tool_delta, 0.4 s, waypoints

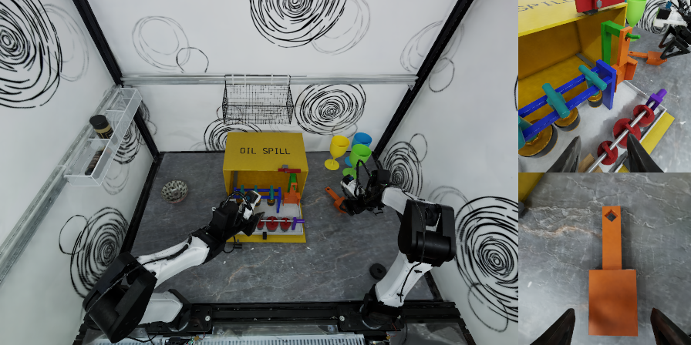R 389 847 533, -27 87 41, 84 1 54, 73. L 0 737 430, 60 42 68, 75 1 -67, 43. Camera 901, 1 77 64, 100 -1 0

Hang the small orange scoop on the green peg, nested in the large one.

R499504540498501500501 L500500500500500500499
